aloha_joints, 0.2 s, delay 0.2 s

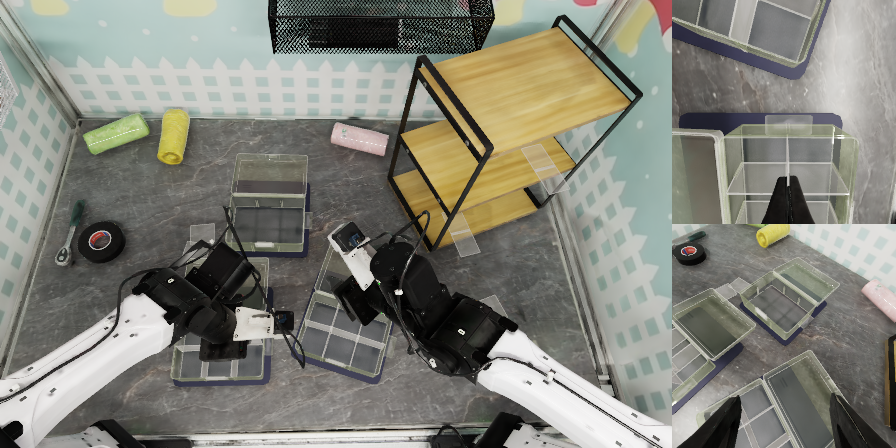R joints 45 69 52 -21 6 -1, 269 -55 205, 62 48 -62, 66 -75 8, 64. L joints -37 81 53 -52 12 52, 189 122 79, 1 -26 -97, -100 -1 0, 1. Camera -5 -3 863, 47 -5 -88, -2 -100 4
[-0.651, 1.416, 0.918, -0.905, 0.218, 0.914, 0.01, 0.791, 1.211, 0.913, -0.369, 0.107, -0.018, 0.69]

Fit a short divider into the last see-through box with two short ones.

[-0.645, 1.416, 0.904, -0.887, 0.227, 0.928, 0.00, 0.791, 1.211, 0.913, -0.369, 0.107, -0.018, 0.69]
